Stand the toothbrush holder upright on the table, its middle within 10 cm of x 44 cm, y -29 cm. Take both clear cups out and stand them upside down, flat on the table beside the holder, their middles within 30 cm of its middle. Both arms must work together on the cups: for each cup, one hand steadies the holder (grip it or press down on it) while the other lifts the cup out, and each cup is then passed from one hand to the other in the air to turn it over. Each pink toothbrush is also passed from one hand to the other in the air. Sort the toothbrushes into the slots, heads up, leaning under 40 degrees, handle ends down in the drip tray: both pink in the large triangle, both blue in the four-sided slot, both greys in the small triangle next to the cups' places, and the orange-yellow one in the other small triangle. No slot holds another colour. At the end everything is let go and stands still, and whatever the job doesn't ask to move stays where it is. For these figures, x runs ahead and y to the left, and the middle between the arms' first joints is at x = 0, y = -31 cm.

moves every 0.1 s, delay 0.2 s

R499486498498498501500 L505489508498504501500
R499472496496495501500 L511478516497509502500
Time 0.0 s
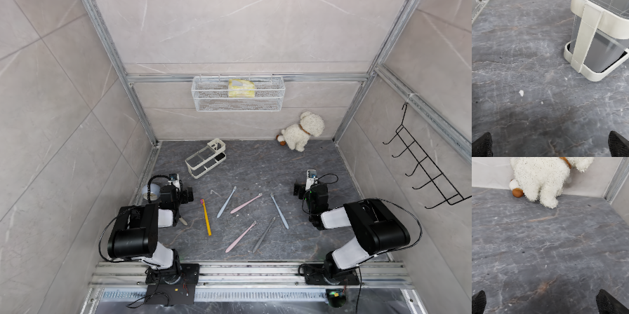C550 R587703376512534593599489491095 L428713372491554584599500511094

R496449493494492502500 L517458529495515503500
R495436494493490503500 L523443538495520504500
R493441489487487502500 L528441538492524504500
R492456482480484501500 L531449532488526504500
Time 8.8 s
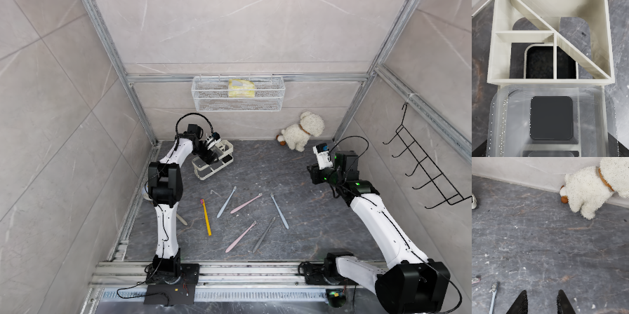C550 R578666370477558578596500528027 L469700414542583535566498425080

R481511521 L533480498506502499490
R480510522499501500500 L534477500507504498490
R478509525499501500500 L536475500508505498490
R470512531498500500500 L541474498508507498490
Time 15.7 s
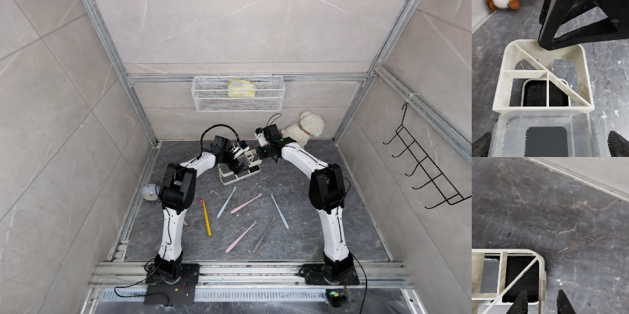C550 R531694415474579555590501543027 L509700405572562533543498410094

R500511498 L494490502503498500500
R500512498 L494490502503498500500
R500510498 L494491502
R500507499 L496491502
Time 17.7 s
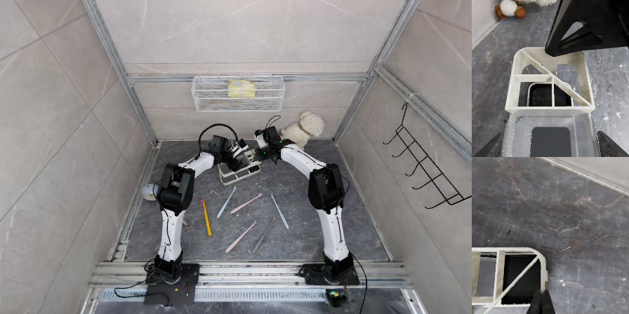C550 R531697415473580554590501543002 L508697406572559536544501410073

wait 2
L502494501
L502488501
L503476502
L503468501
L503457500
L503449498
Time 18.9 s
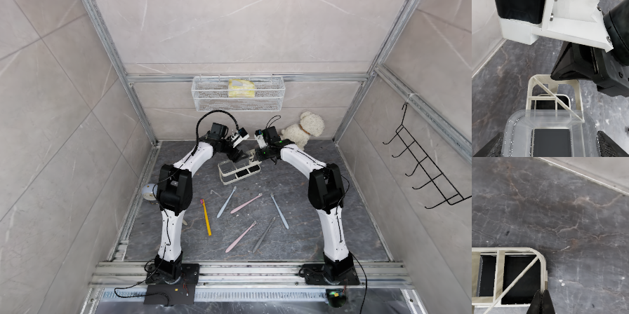C550 R531697415474580555591501542002 L509680408572560535544500410073

L501471492
L501486493
L501499493
L502499495
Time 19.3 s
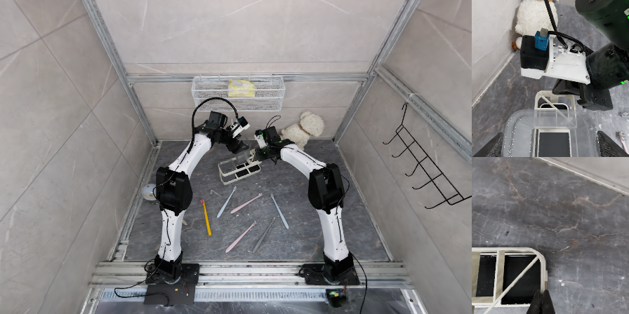C550 R531697415474580555591501541002 L509667408572559536544502410073

L503497497
L503496498
L503495498
L503496498
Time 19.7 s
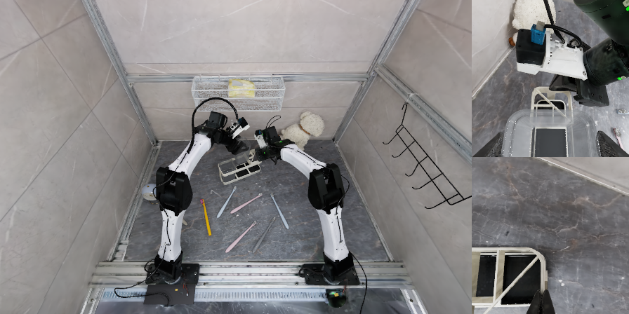C550 R531697415474580555591501542002 L508667407572560535544500410073

L502496499
L501496499
L501496500
L501497500
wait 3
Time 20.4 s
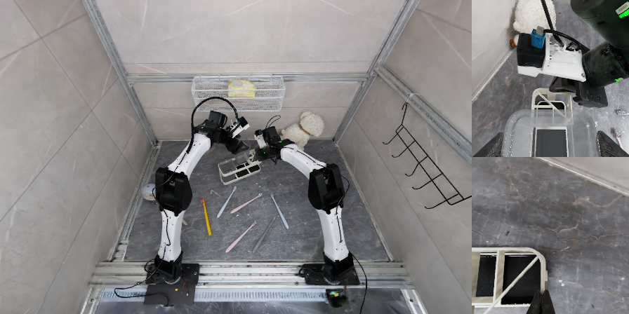C550 R531697415474580555591501542002 L508666407572559536544501410073

hold
hold
hold
L500502500
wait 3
R505492500500500500540
R510484501500500500540
R515473500500500501540
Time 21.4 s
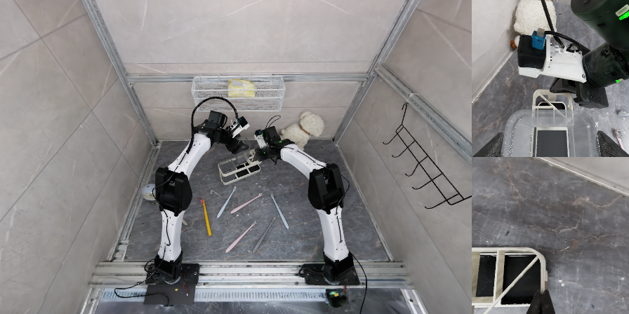C550 R531697415474580554591500542009 L508666407572559536544501410073

R519459502503501502540
R525452498504501503540 L497497495499500499490
R526444492505501505528 L495493490498499498490
R521439482507501509512 L494488486497499495490
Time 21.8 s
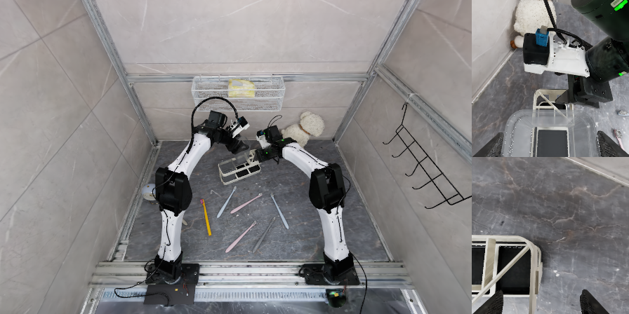C550 R534698413476583551590500543066 L508666407572559536544501410073

R517440473508501512505 L495480485496498491490
R510452477507501511500 L498478488498499491490
R503454478509502514500 L502481491496498488490
R500455478510504517500 L503485494494498486490
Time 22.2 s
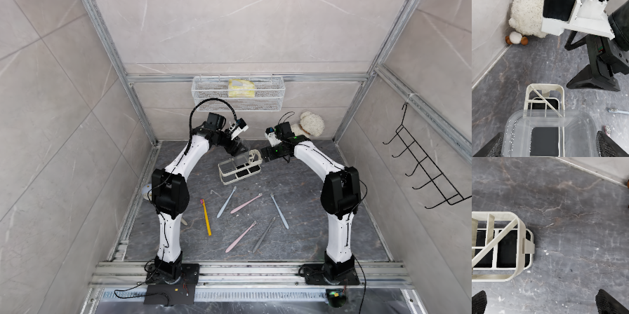C550 R543687406474582550591504541094 L507665402573559534545496411073

R501456473509505518500 L503489495492497485490
R500447475511505520500 L503487496492497483490
R499443476513506521500 L503484497492496482490
R500446474512506522500 L502480497493496482490
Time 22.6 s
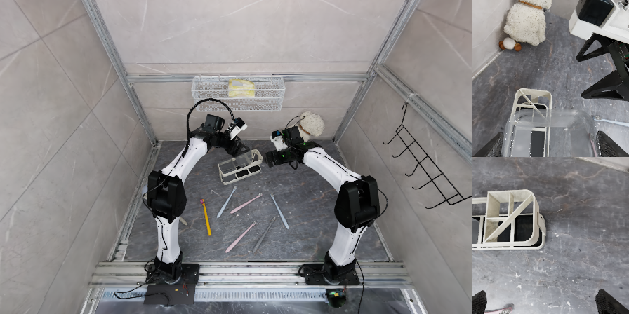C550 R545682395467580551591512540094 L509663399578553532546485412073

R500448472511506523500 L503477497493496481490
R499448472511506524500 L504477496493496480490
R499452478511506521500 L503479497494497482490
R498454480511506523500 L504479497493497480490
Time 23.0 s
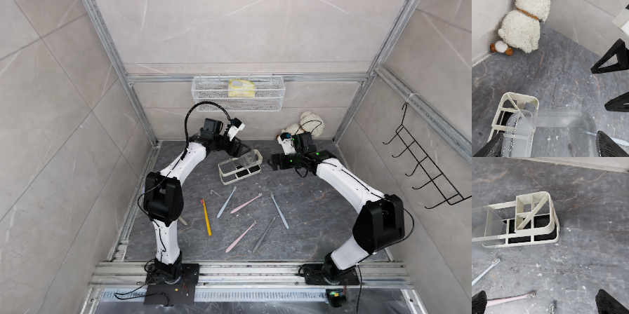C550 R546674384459572556590523536094 L510662397583546532547472416073

R498455481511506526500 L506477496492496478490
R498460483511507528500 L506476494490496476490
R498458487512507530500 L507473494490495474490
R497458493513507531500 L507470494491495474490
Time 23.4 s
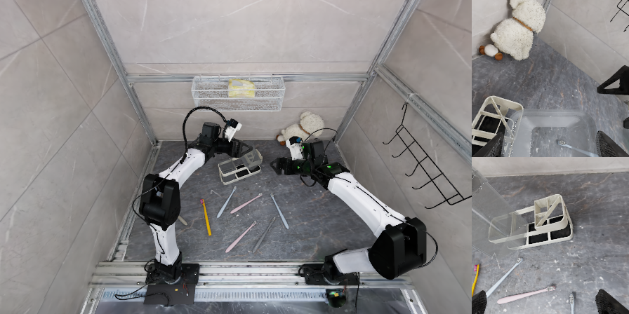C550 R547667373450561561586539532094 L512661395589533532545454424073

R497458496513507531500 L507469494491495473490
R497458496514507532500 L509468493491496473490
R497456495514507532500 L509468492491495473490
R498454495515507532500 L507468493491494474490
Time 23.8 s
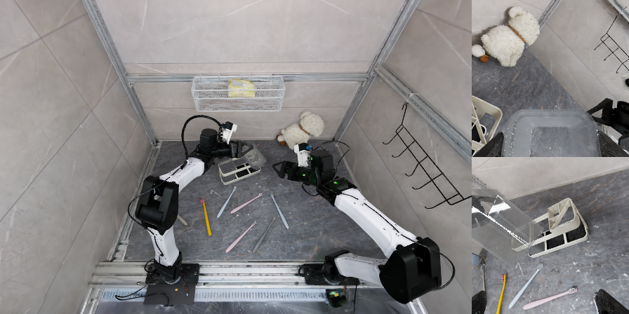C550 R547665368443548566579556527094 L513659393592520535539436433073

R499451495516507532500 L505468494492493474490
R499451494516507532500 L503467496492492473490
R500452493516507532500 L502468497491491473490
R500451491516507532500 L501469497490491473490
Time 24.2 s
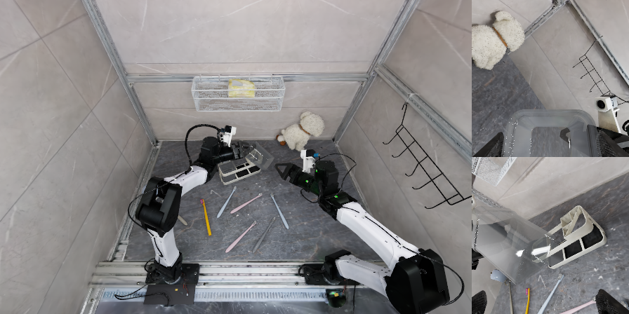C550 R547664366439529574563574523094 L517655388593502537523419446073

R501451490516508532500 L501470497490491473490
R503450490516509532500 L500472497490491473490
R505450490516509533500 L498473497490491473490
R506450492515509532500 L497476499491491476490
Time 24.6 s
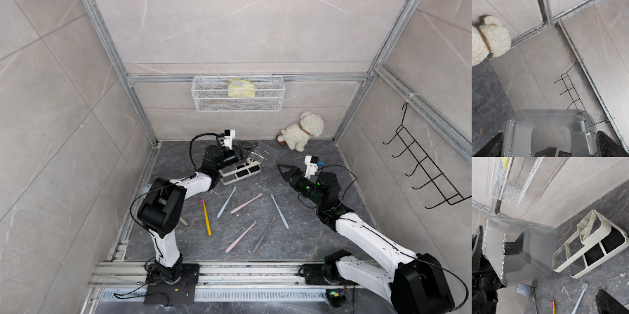C550 R546662363439513578548585523094 L520652385590489543510411456073

R506451494515508530500 L495478501492491479490
R502451501514507526500 L493482504495492484490
R499456508512506522500 L492487505498494489490
R495460516510505517500 L492490505500495493490
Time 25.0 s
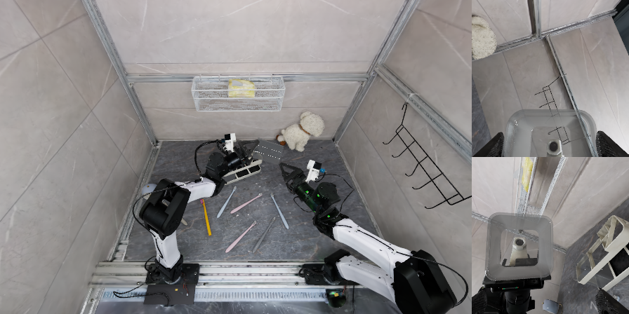C550 R545657361445493583527593526094 L522647383583476550492406467073

R493457521511504514500 L494493505501496495490
R495452516512503512500 L495495504500497497490
R495452513512502510500 L496496503500497498490
R495455511511501509500 L501499499
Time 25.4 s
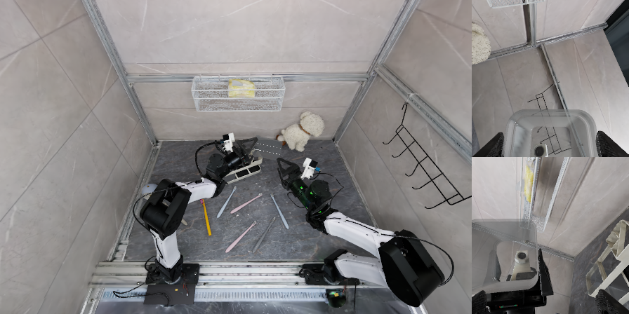C550 R542656367449488585520595525094 L520644384579471554488406468073

R494456512511501509500 L503500497
R494457511511501509500 L506502494501504502490
R496458507511501509500 L510502491501506502490
R497458505511501508500 L512503489501507503490
